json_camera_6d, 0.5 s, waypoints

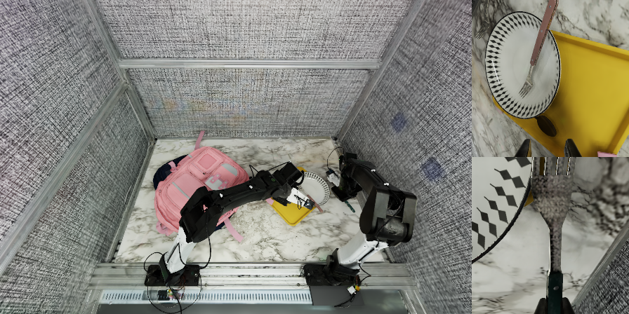R 491 187 887, 29 62 73, 90 -43 1, 10. L 237 158 831, 55 30 78, -46 89 -1, 26. Camera 886, 0 -64 -77
{"right": {"position": [0.491, 0.187, 0.887], "rotation": [-0.319, -0.654, 0.686, 0.901, -0.433, 0.006], "gripper": 0.010}, "left": {"position": [0.237, 0.158, 0.831], "rotation": [0.697, 0.356, -0.623, -0.465, 0.885, -0.014], "gripper": 0.026}}

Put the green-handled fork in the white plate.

{"right": {"position": [0.418, 0.154, 0.909], "rotation": [-0.443, -0.518, 0.732, 0.821, -0.563, 0.098], "gripper": 0.000}, "left": {"position": [0.139, 0.145, 0.808], "rotation": [0.879, 0.177, -0.442, -0.275, 0.947, -0.167], "gripper": 0.026}}
